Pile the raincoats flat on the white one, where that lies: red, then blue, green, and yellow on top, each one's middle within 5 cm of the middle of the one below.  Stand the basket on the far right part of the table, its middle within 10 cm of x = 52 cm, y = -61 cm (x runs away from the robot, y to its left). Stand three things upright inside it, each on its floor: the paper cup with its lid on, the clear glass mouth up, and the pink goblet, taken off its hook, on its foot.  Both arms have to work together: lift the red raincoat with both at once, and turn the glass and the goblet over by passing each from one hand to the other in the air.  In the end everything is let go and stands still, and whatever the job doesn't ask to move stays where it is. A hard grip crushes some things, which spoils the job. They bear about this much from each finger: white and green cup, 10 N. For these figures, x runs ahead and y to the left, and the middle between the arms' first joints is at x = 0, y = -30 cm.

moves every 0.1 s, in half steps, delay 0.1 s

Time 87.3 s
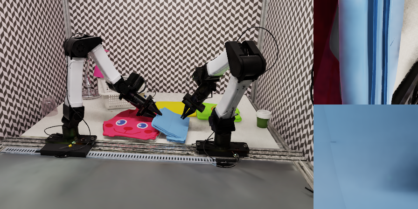C520 R528620528447584514579555473000 L505623536582555485554416492017

hold
R534474506
R571448512502504499500
R588446518503518501508
R581462506501522502508
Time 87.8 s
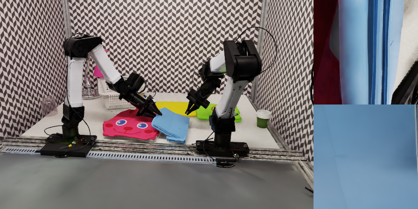C520 R538613534449582524576557469001 L505623536582555485554416492017

R564494499495534504513 L517478494501502508490
R556508507496546506508 L534456489502502516490
R555512520500556506508 L550434490504502522490
R557518527501566508505 L558420491509500524490
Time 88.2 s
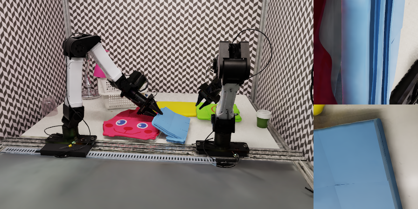C520 R548610536453581535569558457014 L507620534579558482558419492017

R561520537501570508507 L545422494508498527490
R568520543503574507500 L530432495507494529490
R572520548503576507506 L512432498506494528490
R574518549505578507500 L504426499505494526490
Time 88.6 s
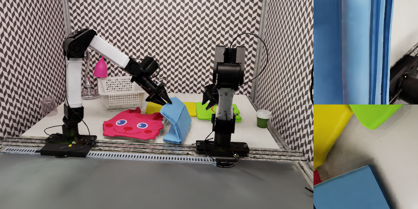C520 R557612541464578551549562439022 L516607532573566481565425486016

R574516549507578506505 L493418498505496519490
R575514546508578505500 L486410497506498517490
R575512546508576505500 L474410493507500512490
R577510546508576505500 L469408491505502509490
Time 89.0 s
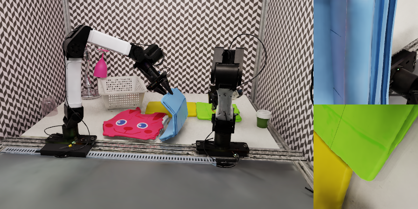C520 R567613549483576563521565427028 L515593531566573482572432486016

R576512542508574505500 L461408487506502504490
R572516539508572503500 L459408488505502502490
R555514526505554502500 L472432494
R535510514504536500500 L488454502506500498490
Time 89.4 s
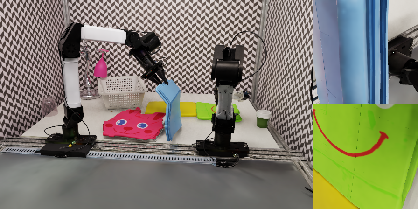C520 R576614554500574568500568426028 L510583528563575481574434485016

R521508505502522499500 L500474504507500497490
R513512501500514500500 L505480509507498495490
R508514499500510500500 L511478511508498493490
R507514497499508498500 L511476513508498493490
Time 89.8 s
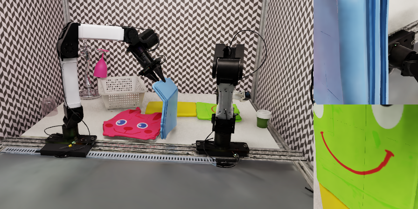C520 R579614556506572569492569428028 L508581527561577480575436484016

R505514496497506499500 L511476513508498493490
R503510497 L511480511508498493490
R502506499 L507490508505498496490
L504496505
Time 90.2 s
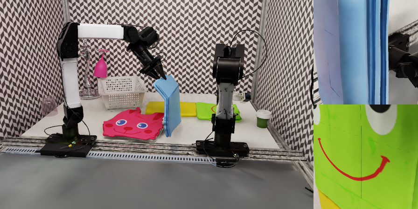C520 R579615555509573568490569428028 L509579528563576482574435483016

L504496505
L503496503
L503496501
hold
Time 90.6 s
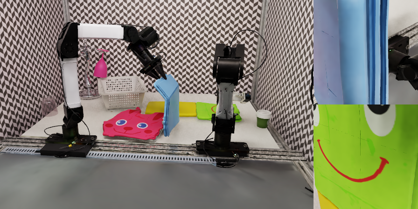C520 R579615555509573568490569428028 L509579528563576483574435483016

hold
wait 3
L467506508
L435514516
L405532521497502499490
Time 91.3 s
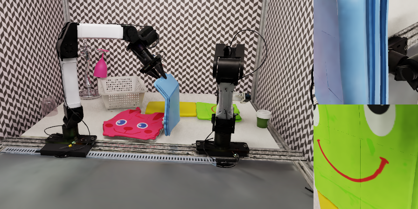C520 R579615555509573568490569428028 L506577530565575485573433483016

L395552516
L398572509493508498490
L403580503492510497490
L406584501492512495490
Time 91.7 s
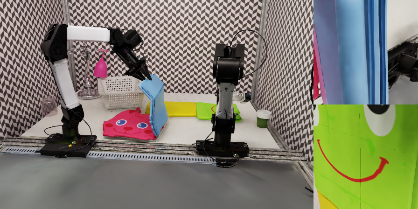C520 R579615555509573568490569428028 L489584536567573488572432486016

L411580502492514490490
L421578500492514484490
L424578497493514481490
L429576493491516478490
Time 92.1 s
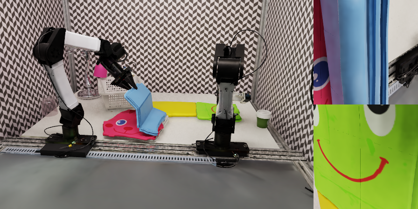C520 R579615555509573568490569428028 L473596540570570487569429488016

L433572491491516476490
L442568488490516474490
L451570482487516477490
L464564473486516480490
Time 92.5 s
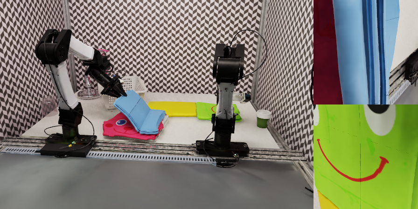C520 R579615555508573568490569428028 L462605544576563487562423486016

L475554469486514480490
L482546464483512479490
L486544463481510479490
L486546463478508481490
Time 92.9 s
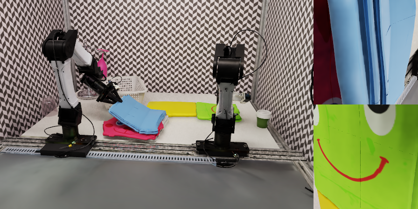C520 R579615555508573568490569428028 L458612546580558485556419482016

L486544463478506481490
L486544463478504481490
L486542463478504481490
L492530462479504484514
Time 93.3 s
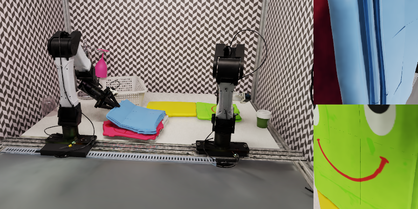C520 R579615555508573568490569428028 L455619547583553483550416482016

L498518460478502487506
L501510459479502491525
L503510458477500491517
L478510464476500492511
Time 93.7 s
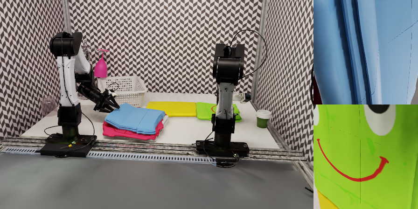C520 R579615555508573568490568428028 L455620547584551483548415480040

L452508469474500493500
L443488473472500494500
L447466467474504495500
L461440455474508495500
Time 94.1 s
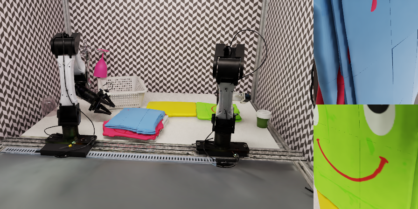C520 R579615555508573568490568428028 L447620551585550487548414481041

L468428448470508494500
L461434453472492506510
L448440460477478519510
L440452465479464529514
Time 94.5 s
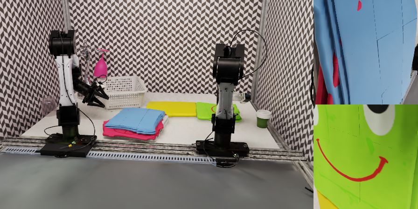C520 R579615555508573568490568428028 L440611553584553491551416479047

L439462474477458534509
L436478479474454533514
L435488482474452533510
L430500486479448534510
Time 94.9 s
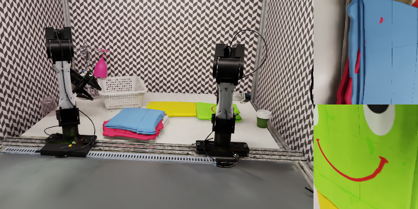C520 R579615555508573568490568428028 L428602555572568513569429486065

L429506493481448535505
L424514497486448535507
L422520502487448535505
L416526504490446536507
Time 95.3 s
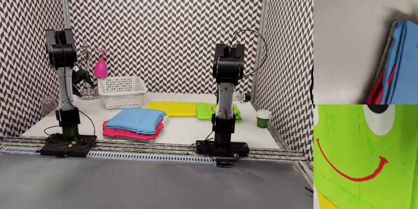C520 R579615555508573568490568428028 L417599557552580531583445504074

L416530504490446536505
L414534505490446536507
L413540503492444535505
L410542504493444537507
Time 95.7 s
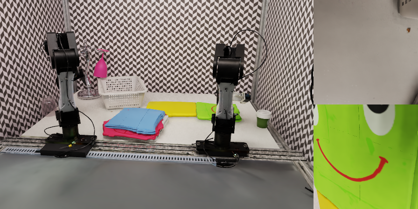C520 R579615555508573568490568428028 L404597561525585546590462522083

L408540505495442538505
L407538508497444537500
L407538508498444539500
L409538509500444539500
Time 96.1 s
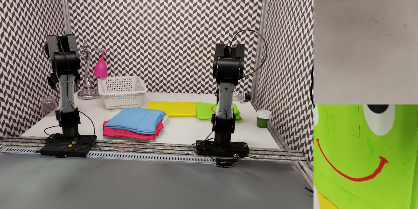C520 R579615555508573568490568428028 L390599565491584554586480546088

L409536509500444540500
L415534507502448538500
L420534504498454535500
L435536499495462527500
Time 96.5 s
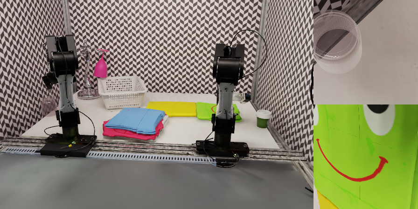C520 R579615555508573568490568428028 L378599569464576554576492564088

L449536496493468522500
L468538489492478514500
L482540486489484506500
L490542480486490503500
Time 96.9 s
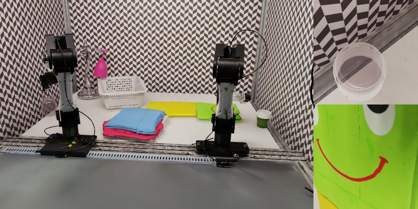C520 R579615555508573568490568428028 L372598571451570552570495571088

L497544480485492499500
L499548479482494498500
L500548478482494498500
L501542480484496497500
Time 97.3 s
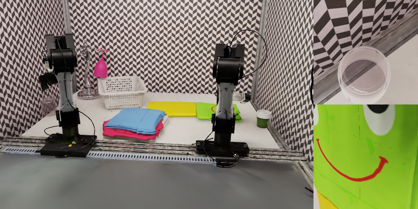C520 R579615555508573568490568428028 L371599570450570551569497573088

L501528487489498500500
L501512491494498500500
L502508495
L502504495
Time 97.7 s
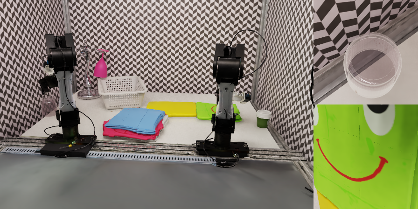C520 R579615555508573568490568428028 L371603569449572546567500574088

L501504497
hold
hold
hold
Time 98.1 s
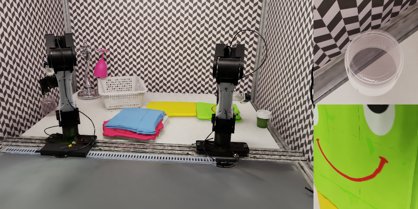C520 R579615555508573568490568428028 L372604568449573545567501574088

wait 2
R501530502
R501560502
R501572504
R505560513508500499500
R508542527516498496500
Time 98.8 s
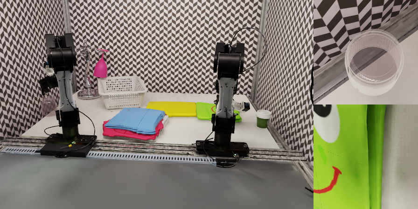C520 R578630551507578562489562422028 L372604568449573545567501574088

R510522539519498495500
R510506543519500495500
R500500500500500500500
R500500500
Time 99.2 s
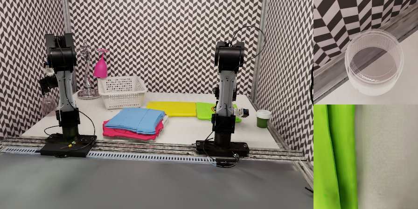C520 R578634553506577563490564424027 L372604568449573545567501574088

R496502484494500502500
R499502492
R500502494
R500502494
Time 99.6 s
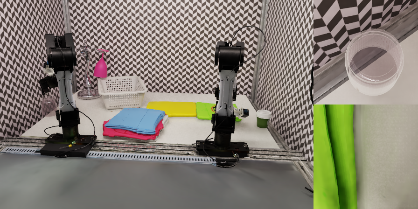C520 R578634553506577563490563423028 L372604568449573545567501574088

R500502494
R500502494
R500502494
R499500496
hold
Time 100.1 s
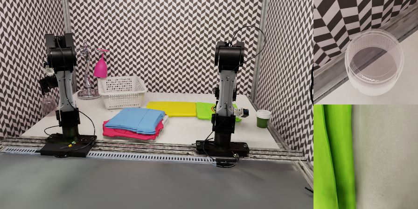C520 R578634552506578563490563423028 L372604568449573545567501574088

hold
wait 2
R505498513506500498500
R508494527513502495500
R509492535515500494500
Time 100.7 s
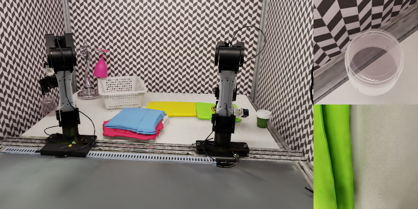C520 R578634553506577563490564424028 L372604568449573545567501574088

R511492541515502494500
R510492539511502496500
R509494540507502497500
R508498531
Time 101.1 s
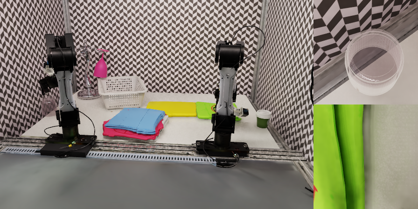C520 R579634557507574567491567427027 L372604568449573545567501574088

R507504523
R506508515
R504512511
R502512506
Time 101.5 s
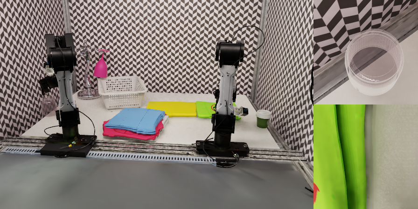C520 R580634560507572569492569428027 L372604568449573545567501574088

R501512502
R501514497496502501473
R501514497496502501473
R500510500498502501490
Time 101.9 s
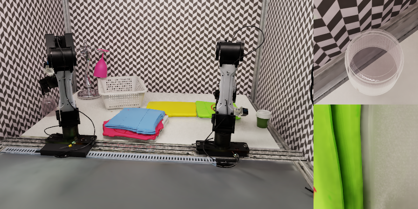C520 R580635560507573568492569428005 L372604568449573545567501574088

R502500506
R503494507
R503494507
R503474507
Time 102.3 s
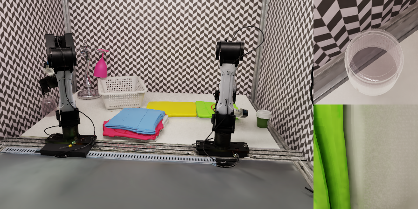C520 R580636559507574567491567427000 L372604568449573545567501574088

R503452507
R502432510
R503420514
R500448506
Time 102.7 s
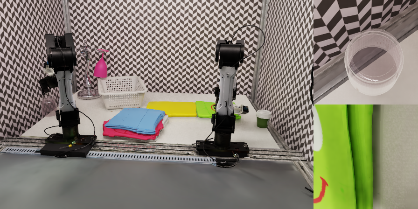C520 R580630561508572569491570429000 L372604568449573545567501574088

R498480494494500500500
R498500488492500501500
R498498494
R501490502
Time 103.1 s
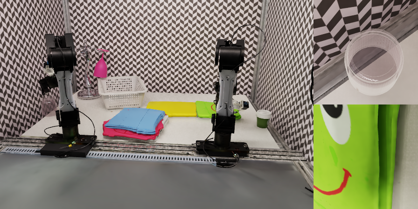C520 R580627560508573568491568427000 L372604568449573545567501574088

R501488504
R502486506
R503486507
R502488506
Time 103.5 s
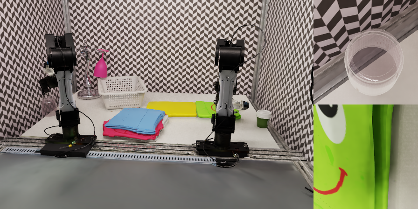C520 R580626560508573567491568427000 L372604568449573545567501574088

R501494504
hold
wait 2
R502506506500500500517
R504510509500498500517
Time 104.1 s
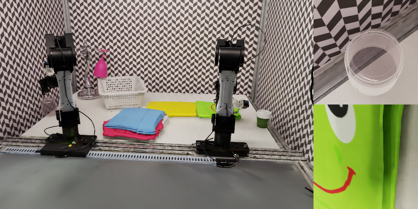C520 R580625561508573568491568428004 L372604568449573545567501574088

R505516513500496500529
R505520518500496500517
R503520518504494499509
R502522516506494500500
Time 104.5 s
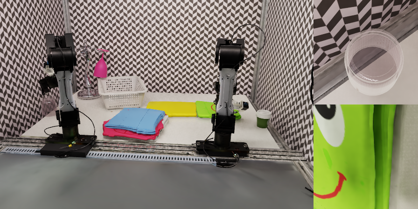C520 R580629561507575566491566426033 L372604568449573545567501574088

R501522515506496500500
R502526510
R499524509
R498520511
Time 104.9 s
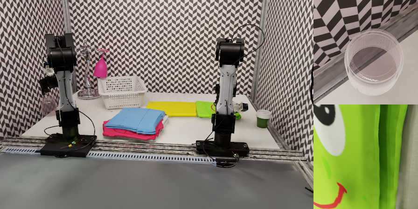C520 R581631564507573567492568427033 L372604568449573545567501574088

R499514515
R501510519
R503516518
R501522515
